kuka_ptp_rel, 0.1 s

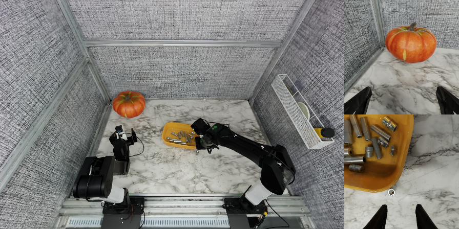R joints 39 95 72 -54 11 34, 286 -112 106, 29 -2 -96, 6 -100 4, 40. L joints 2 87 14 63 -12 -2, 366 350 124, 96 23 -18, 23 -97 0, 92. Camera -109 66 872, 63 0 -78, 0 -100 0

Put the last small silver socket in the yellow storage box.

R: PTP_REL {A1 0.76, A2 -0.84, A3 -3.01, A4 2.91, A5 0.10, A6 -1.15}
R: GRIP(39.6)
